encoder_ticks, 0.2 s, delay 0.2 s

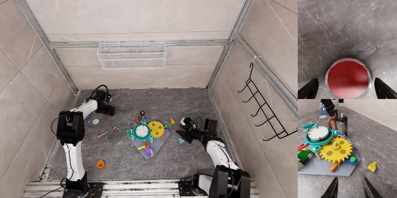R joints -15 69 30 -12 -57 -46, 285 -232 137, 54 73 -42, 81 -59 1, 40. L joints -5 126 92 -36 2 7, 497 254 21, 34 -8 -94, -22 -98 0, 87. Camera -104 -50 896, 64 0 -77, -2 -100 -1
1883,2828,2390,1912,1397,1521,40,1996,3484,3096,1635,2075,2131,87

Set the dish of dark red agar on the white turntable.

1883,2828,2390,1912,1397,1521,40,1996,3485,3099,1635,2075,2131,85
